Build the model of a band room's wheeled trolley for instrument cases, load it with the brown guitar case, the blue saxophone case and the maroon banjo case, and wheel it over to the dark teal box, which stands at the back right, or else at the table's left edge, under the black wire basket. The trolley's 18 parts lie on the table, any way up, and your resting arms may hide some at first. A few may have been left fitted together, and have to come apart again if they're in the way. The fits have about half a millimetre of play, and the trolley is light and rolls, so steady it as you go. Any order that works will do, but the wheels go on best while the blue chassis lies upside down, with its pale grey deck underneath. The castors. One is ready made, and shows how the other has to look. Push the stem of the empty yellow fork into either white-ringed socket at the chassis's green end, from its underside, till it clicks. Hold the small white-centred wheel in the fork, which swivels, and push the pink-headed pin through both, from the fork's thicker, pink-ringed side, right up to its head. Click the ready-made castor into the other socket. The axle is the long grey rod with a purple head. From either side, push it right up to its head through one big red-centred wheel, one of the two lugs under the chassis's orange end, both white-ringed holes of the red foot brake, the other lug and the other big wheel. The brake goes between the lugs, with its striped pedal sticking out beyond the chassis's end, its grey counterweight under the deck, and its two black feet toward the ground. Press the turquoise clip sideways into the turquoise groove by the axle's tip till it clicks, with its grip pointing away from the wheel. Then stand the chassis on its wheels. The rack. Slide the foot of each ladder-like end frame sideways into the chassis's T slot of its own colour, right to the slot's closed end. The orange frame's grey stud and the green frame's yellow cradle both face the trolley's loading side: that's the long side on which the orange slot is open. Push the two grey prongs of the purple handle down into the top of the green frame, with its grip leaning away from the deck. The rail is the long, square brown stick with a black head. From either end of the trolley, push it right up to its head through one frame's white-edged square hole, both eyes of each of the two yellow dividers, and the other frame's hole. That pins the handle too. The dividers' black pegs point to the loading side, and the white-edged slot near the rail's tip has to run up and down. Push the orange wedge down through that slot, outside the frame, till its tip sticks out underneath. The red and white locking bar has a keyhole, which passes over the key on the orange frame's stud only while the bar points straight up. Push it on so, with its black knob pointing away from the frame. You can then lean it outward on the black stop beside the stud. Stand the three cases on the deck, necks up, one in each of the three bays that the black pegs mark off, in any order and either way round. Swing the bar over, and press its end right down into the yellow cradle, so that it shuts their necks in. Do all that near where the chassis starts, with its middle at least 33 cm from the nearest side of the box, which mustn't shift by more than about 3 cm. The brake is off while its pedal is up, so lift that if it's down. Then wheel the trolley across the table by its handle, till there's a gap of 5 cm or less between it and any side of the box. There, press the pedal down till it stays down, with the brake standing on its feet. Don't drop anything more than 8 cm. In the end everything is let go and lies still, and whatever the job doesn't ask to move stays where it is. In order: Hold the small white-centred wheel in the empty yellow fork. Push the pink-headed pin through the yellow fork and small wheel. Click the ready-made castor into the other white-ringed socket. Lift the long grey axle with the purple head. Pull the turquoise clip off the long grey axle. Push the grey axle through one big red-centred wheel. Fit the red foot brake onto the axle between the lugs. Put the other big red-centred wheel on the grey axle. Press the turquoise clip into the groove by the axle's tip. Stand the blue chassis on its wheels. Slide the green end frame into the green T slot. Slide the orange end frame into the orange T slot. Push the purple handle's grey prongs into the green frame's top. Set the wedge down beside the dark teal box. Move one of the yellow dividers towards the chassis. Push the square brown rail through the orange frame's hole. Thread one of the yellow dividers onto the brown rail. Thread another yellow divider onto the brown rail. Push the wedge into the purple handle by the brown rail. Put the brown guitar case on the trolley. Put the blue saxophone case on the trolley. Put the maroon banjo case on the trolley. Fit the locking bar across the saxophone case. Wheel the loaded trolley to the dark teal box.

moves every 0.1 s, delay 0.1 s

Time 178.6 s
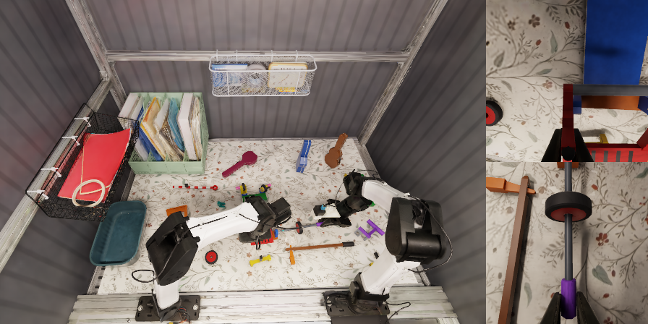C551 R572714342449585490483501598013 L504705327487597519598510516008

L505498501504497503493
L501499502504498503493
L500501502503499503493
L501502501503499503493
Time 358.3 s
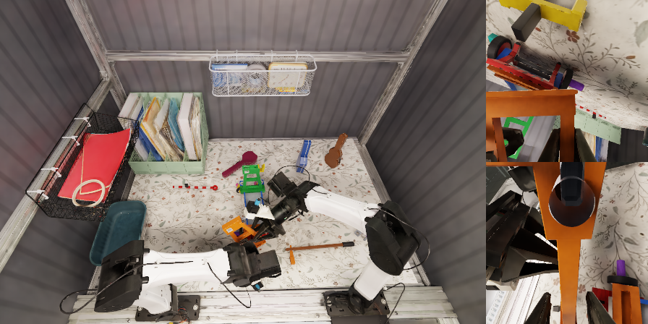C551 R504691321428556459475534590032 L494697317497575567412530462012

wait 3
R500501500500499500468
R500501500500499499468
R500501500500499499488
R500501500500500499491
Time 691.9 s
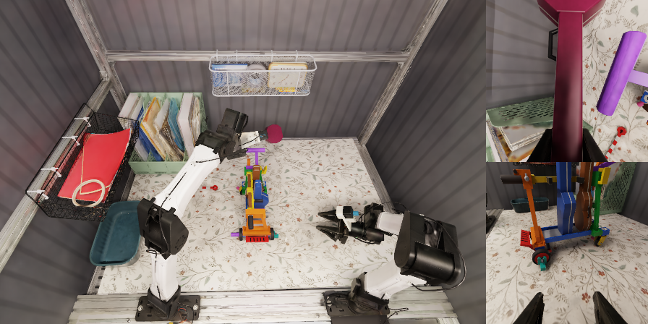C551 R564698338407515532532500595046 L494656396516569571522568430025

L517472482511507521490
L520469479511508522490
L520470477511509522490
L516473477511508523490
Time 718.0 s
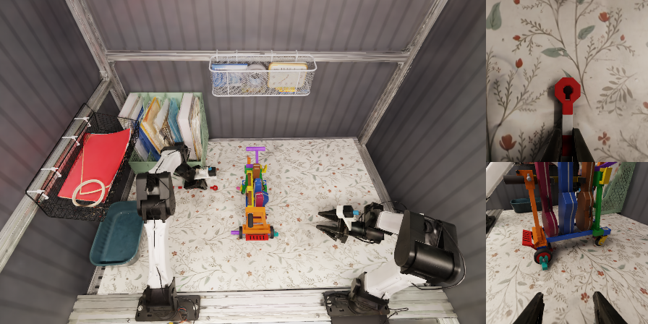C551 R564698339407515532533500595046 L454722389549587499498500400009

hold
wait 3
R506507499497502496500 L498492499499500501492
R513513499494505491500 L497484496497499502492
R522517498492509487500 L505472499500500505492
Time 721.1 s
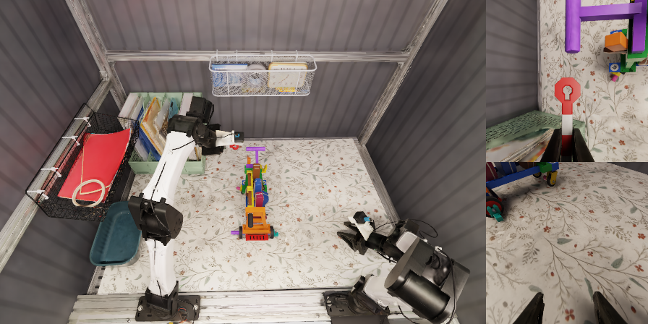C551 R588708335438551559569499573046 L481656393538580547501550413009

L528471503511496498492
L532475503511496498492
L534480504510496498492
L537484503509496498492
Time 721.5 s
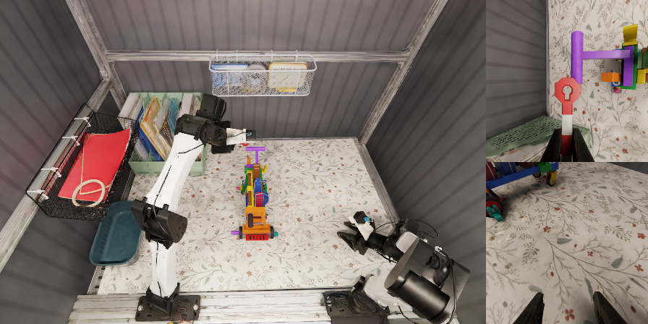C551 R588708335438551559569499573046 L492650389540577550500555417009

L538485503509496497492
L540490504508496497492
L531494507506496498492
L531494507506496497492
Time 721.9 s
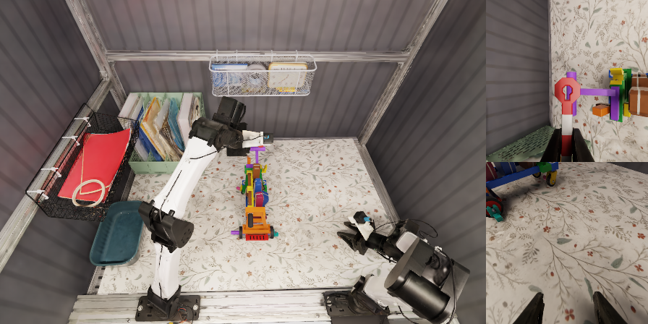C551 R588708335438551559569499573046 L505646384542573553499559419009

L534500506505496498492
L540508504504496499492
L536510506503497499492
L537509505504497498492
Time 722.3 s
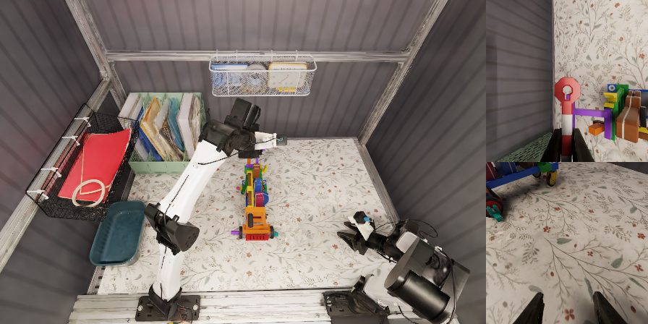C551 R588708335438551559569499573046 L515644380545571554498561421009

L536507504504496497492
L540505502505496497492
L545506498504497497492
L547507496504497497492
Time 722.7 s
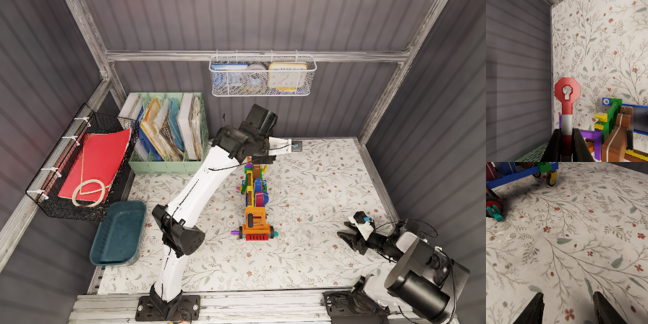C551 R588708335438551559569499573046 L526643374547570554497563422009

L540508499504496497492
L537510498503496497492
L538509497503495497492
L534509501503495497492
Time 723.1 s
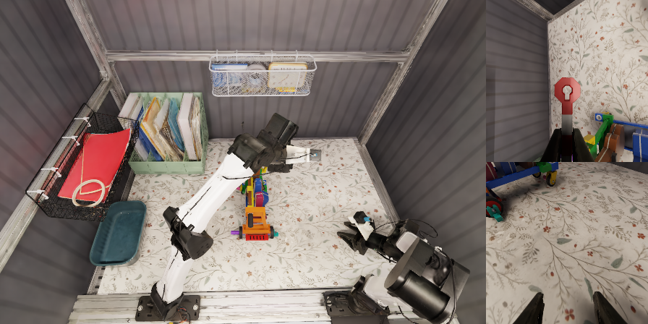C551 R588708335438551559569499573046 L536643368549568554497563423009

L537513498502495496492
L537519495499495496492
L534519497499495496492
L537530499496495496492
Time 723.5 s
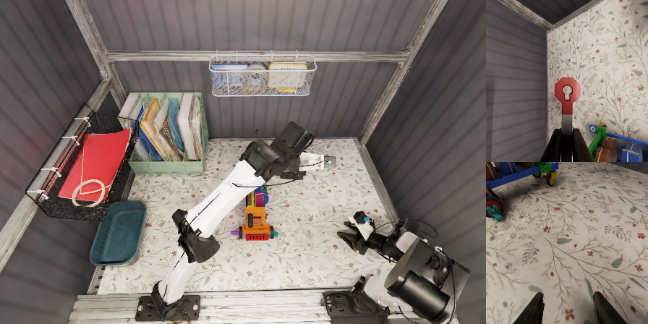C551 R588708335438551559569499573046 L546645361552568552498562422009

L537536502493494495492
L534535505493493494492
L533541508491492494492
L531545509489491494492
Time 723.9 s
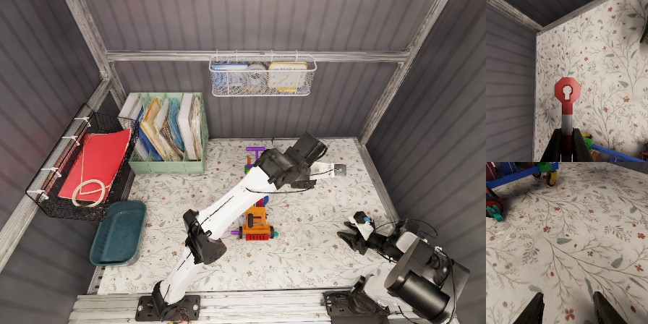C551 R588708335438551559569499573046 L553652358552571549502556417009

L531552509487491494492
L530559509485491495492
L529561507484491496492
L528561507484491496492
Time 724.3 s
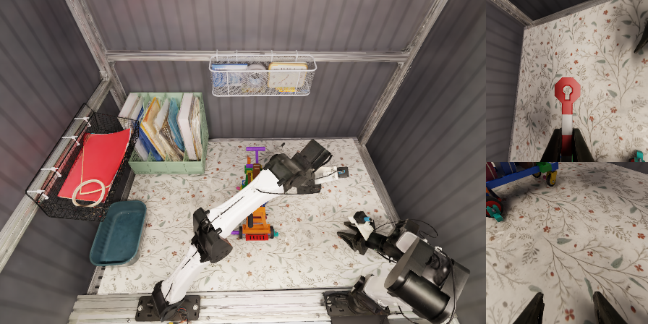C551 R588708335438551559569499573046 L558665358550576542509543410009

L523548507488492496492
L521545506489492496492
L520543506489491495492
L521552506487490496492
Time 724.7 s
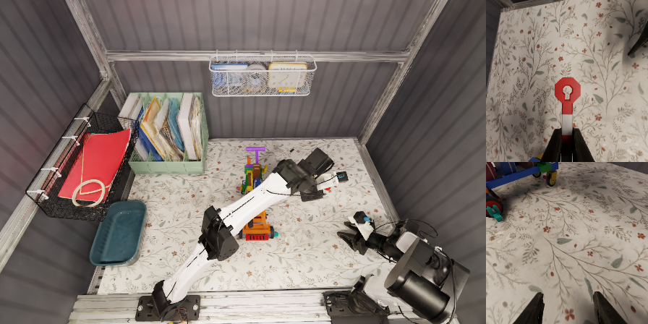C551 R588708335438551559569499573046 L561675358549580535515532406009

L518550506489492498492
L516557505488492499492
L515556504488491499492
L515555504487490498492
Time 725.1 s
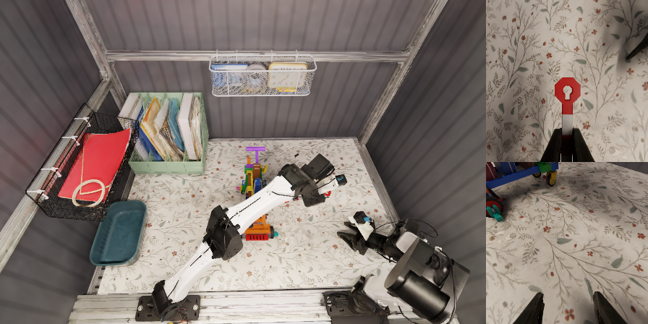C551 R588708335438551559569499573046 L564687356548583527522519404009

L515563504487490499492
L514568504487490500492
L512559504489491500492
L511554506492492500492
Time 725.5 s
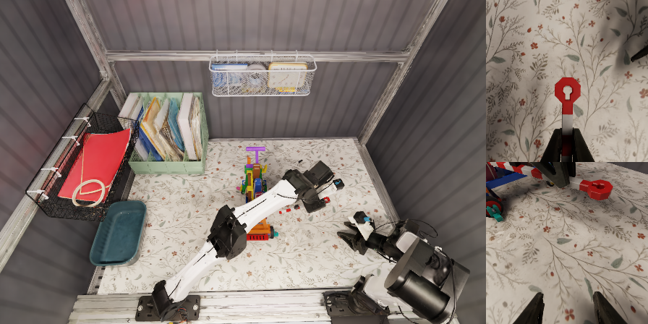C551 R588708335438551559569499573046 L567698355546586521528508404009

L510549506494494499492
L509545507496494499492
L508539507497495499492
L505537507498496500492
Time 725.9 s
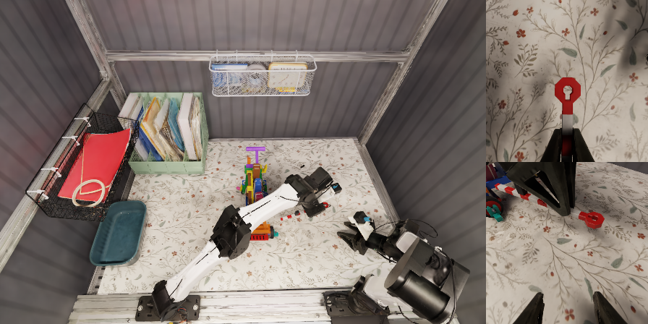C551 R588708335438551559569499573046 L568707355546587517533501406009

L503537507499497501492
L501538506499498502492
L501535506499498502492
L501533507
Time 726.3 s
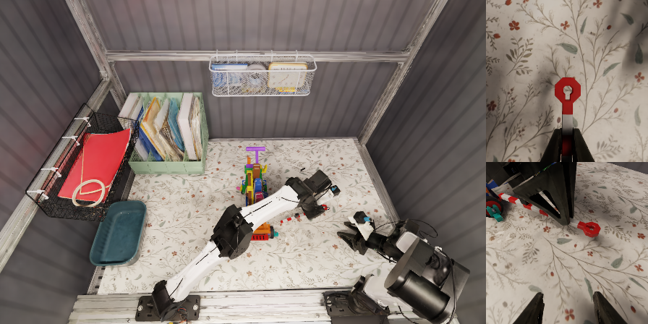C551 R588708335438551559569499573046 L568711354545588516533500406009

L501534506500498502492
L499536506499498503492
L500532507500498502492
L500530507
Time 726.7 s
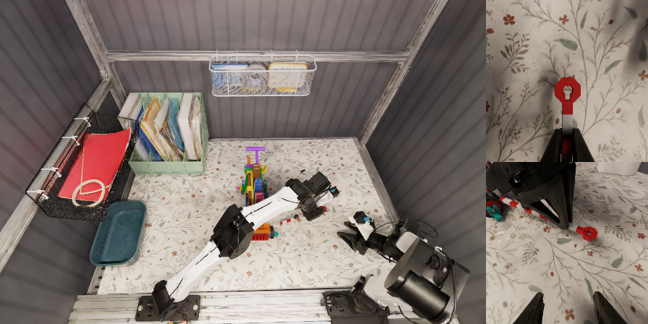C551 R588708335438551559569499573046 L568713354545588515533499406009

L500530507
L500528507500498502492
L501525507
L501525507
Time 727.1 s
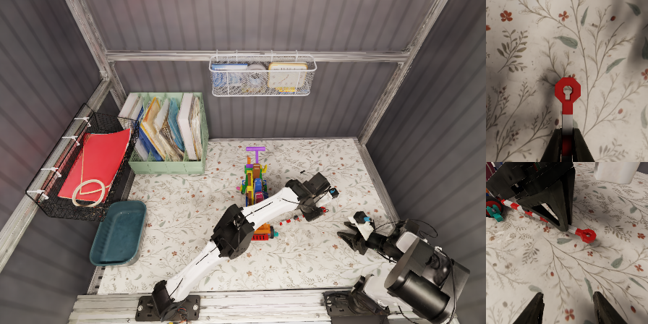C551 R588708335438551559569499573046 L568714354544589515533499406009

L501524507
L500523506
L498517505
L498508504
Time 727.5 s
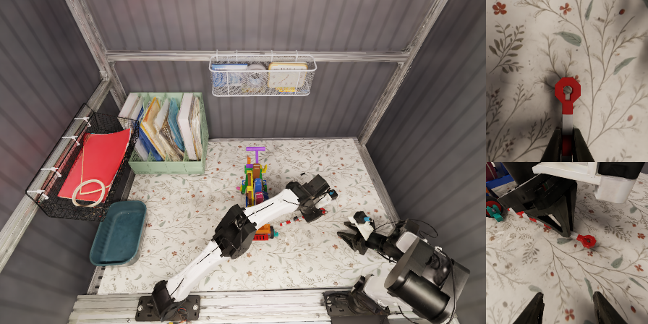C551 R588708335438551559569499573046 L568720355543589515534499406009

L499500503
L501497502
L500497500
L500498499
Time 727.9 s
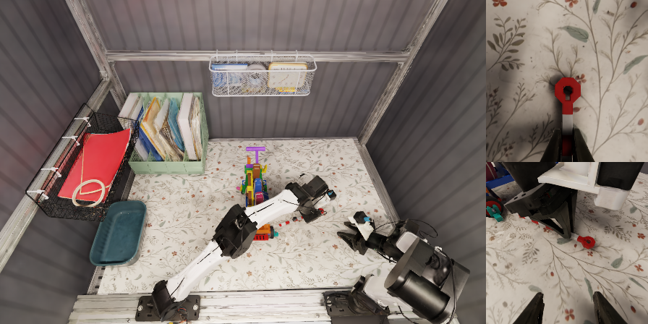C551 R588708335438551559569499573046 L568721356543589516535500406009

L500498499
L500498499
L500498499
L500498499
L500498499
L500498499
L504498502501499496492
L508498504502499493492
L508495504502499492492
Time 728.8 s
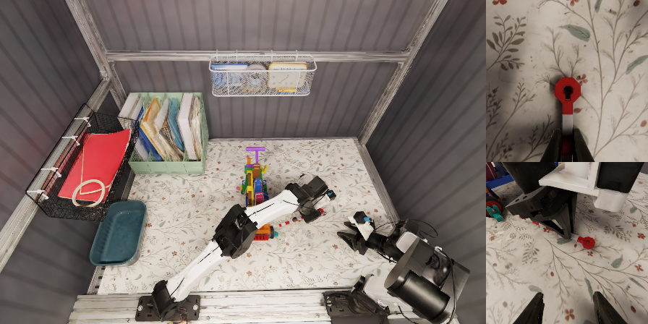C551 R588708335438551559569499573046 L568722356543589516535500406009

L505492502502500494492
L502494501501500496492
L501497500500500497492
L499499499499500498492
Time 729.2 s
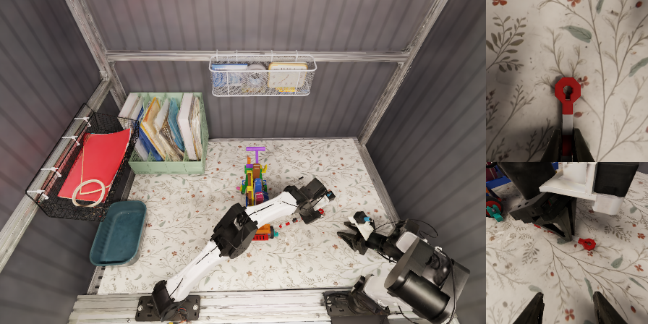C551 R588708335438551559569499573046 L568723356546587518536500407009

L498501498
L498501498
L498501498
L498501498
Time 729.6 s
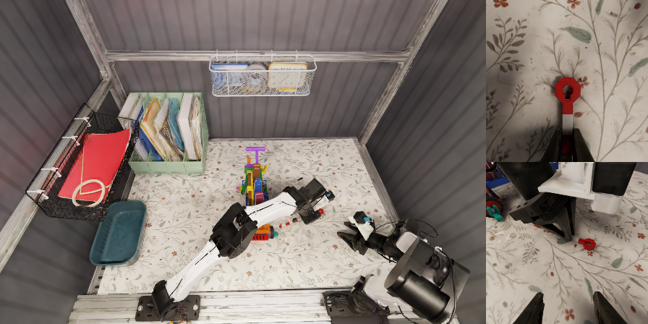C551 R588708335438551559569499573046 L568723356547587518536501407009

L498501498
L498501498
L498501498
L498501498
L498501498
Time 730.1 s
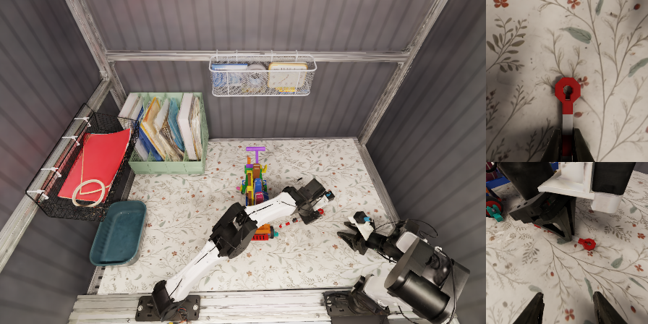C551 R588708335438551559569499573046 L568723356547586518536500407009

L498501498
L498501498
L498501498
L498501499
L498501499
L498501498499500502524
L498501499499500502524
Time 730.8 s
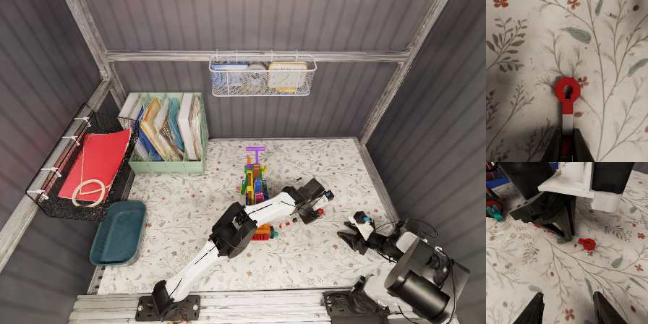C551 R588708335438551559569499573046 L568723356548586517536499407011

L499500499499500501518
L501499502
L500499503
L501499503
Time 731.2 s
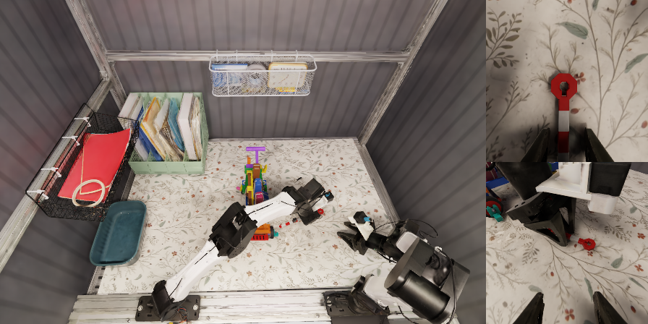C551 R588708335438551559569499573046 L567723355547587515535497407032

L502499504
L503499504
L504499504
L504500503
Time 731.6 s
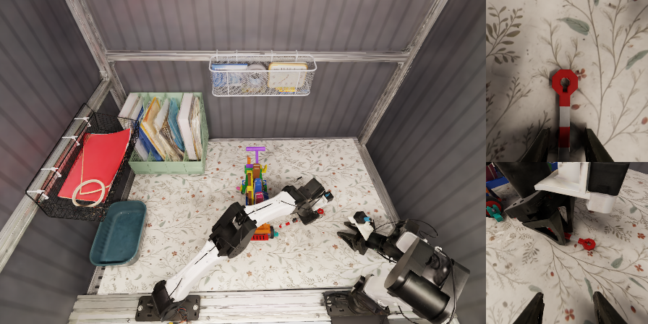C551 R588708335438551559569499573046 L567723355545588515536498407032

L502497502
L500494501501500499500
L498486500502500499500
L496477500503500499500
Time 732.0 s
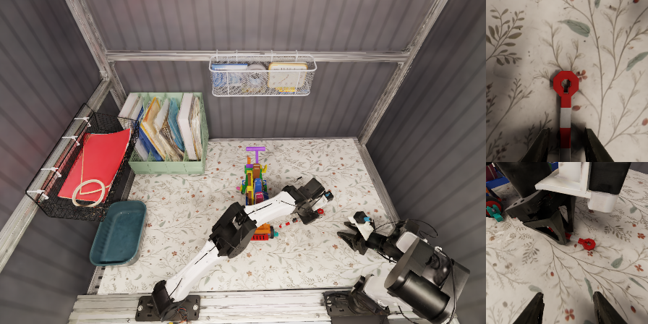C551 R588708335438551559569499573046 L567723355546588516536498407032

L495467497504500498500
L495458493506500497500
L495450487508500496500
L497444485510501494500
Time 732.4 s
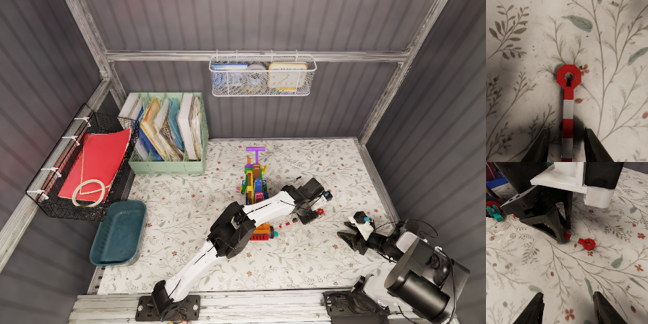C551 R588708335438551559569499573046 L565721355544588518537500407032

R500505500496497496500 L499445477511501493500
R500510499493494492500 L500449472511502493500
R500512503490489488486 L496455467511502493500
R500512507489485485486 L493458466511501493500
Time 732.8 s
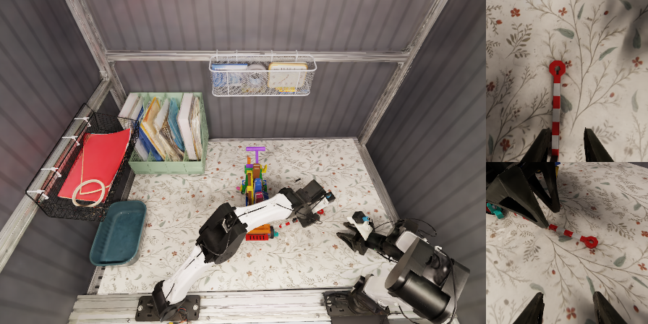C551 R588710335438556554566500575040 L562709346547585524535507407032

R500511509490483482492 L488460466512501493500
R499511508490482481500 L486459467513500492500
R501510503492488486500 L491465479510500493500
R502509503492488486500 L489466481511500493500
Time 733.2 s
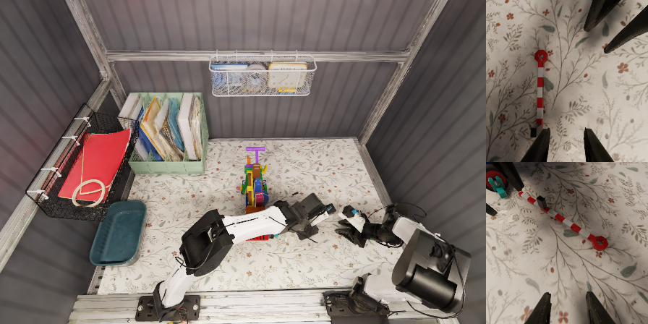C551 R586712338439569538551498586032 L557702334548582530533514407032

R501509504492487485500 L486468479511499493500
R501507505494488487500 L483476480509499495500
R500506506495487486500 L483470477510500494500
R500507505494487485500 L482466476512500492500
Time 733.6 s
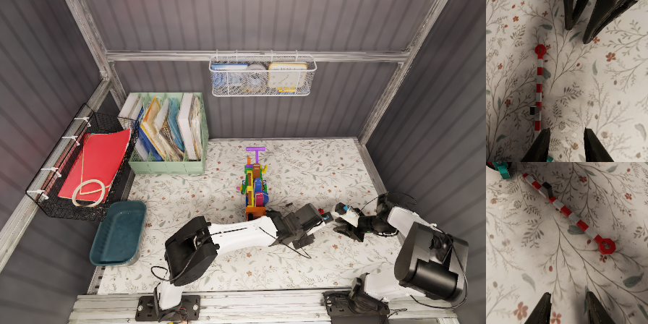C551 R585713340443577528541497591032 L552698328550579536533521408032

R500506506495488487500 L482472480511500494500
R500505507495487486500 L480469479512500493500
R500505507495487485500 L479468480513500492500
R500504507496488486500 L478475483511500494500
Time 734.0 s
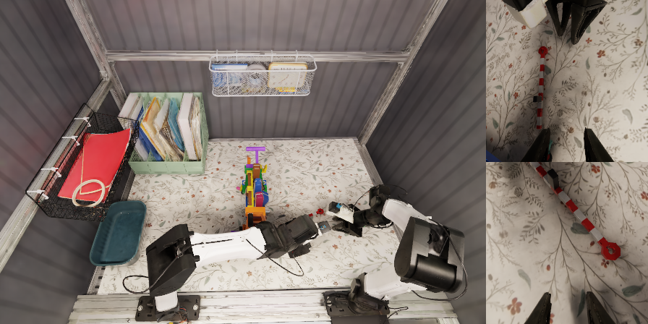C551 R584714342450585517528497596032 L545693321552574542533528410032

R499504507496488486500 L476473481512500493500
R500504507496487485500 L475472481514500492500
R499504507497488487500 L476478483512500493500
R499503508497487486500 L476475483513501491500
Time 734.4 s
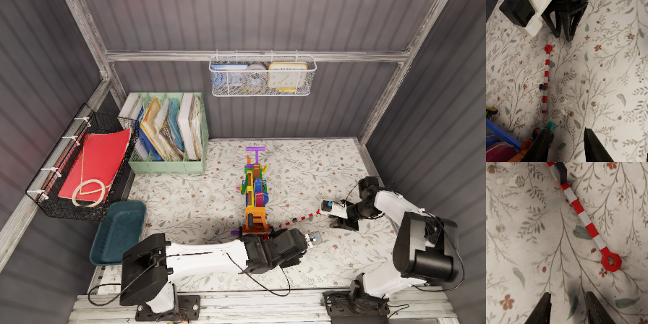C551 R581714345458590509515497599032 L537689314555568548533535412032

R499502508497487485500 L474474485514502489500
R496501511498484483500 L468479488516502489500
R496501512498483481500 L468479491517503487500
R496500512498482480500 L470481502518503486500
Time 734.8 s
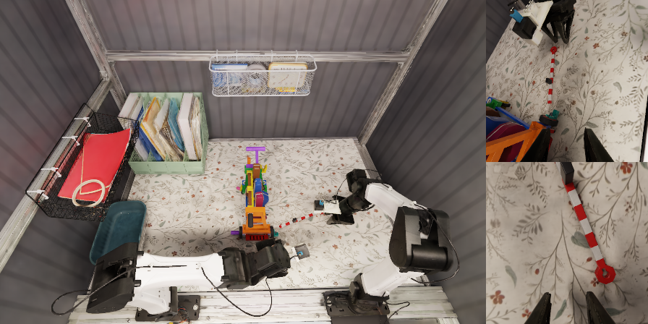C551 R578714348469595503500497600032 L528685309561558554533543416032

R496500512498482479500 L471483507518503486500
R497499511499484481500 L471492512515501489500
R498499509499487483500 L473497514512498492500
R501500507500490486500 L476501514509497495500
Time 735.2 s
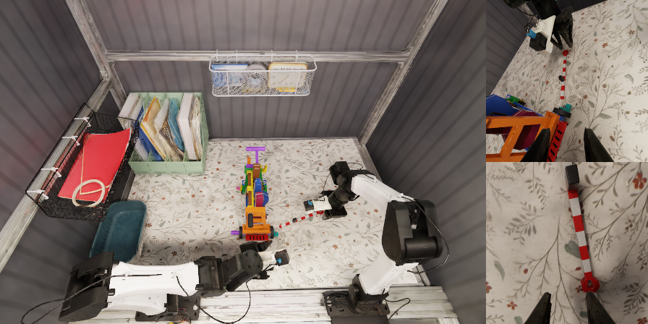C551 R575713352484599499483498599032 L517686312565546560536550421032

R501500506500491488500 L480502510507498496500
R502500505500492490500 L483501508506498496500
R498500507500492491500 L489497504504500496500
R496499508500492492500 L495494501504501496500
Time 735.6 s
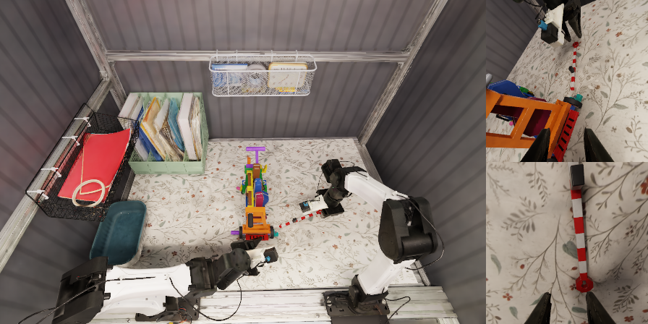C551 R574712353492600499477499597032 L512689315563545563538553424032

R494499508500493493500 L498493500503501496500
R494499508501493494500 L499494498503501496500
R495500507501494494500 L498495498502501497500
R495500507501494494500 L498496498502501497500
